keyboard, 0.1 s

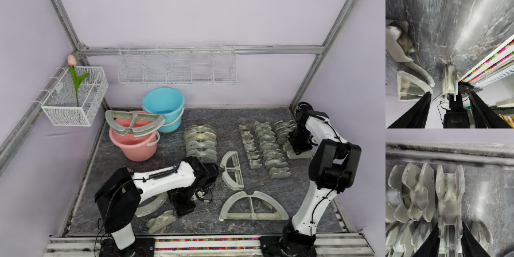R 495 779 512, 23 97 3, 8 1 -100, 32. L -63 777 242, -31 93 -17, 46 0 -89, 64. Camera 864, 0 77 64, 100 0 0

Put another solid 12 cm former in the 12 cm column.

R> x32 L> d1 w1
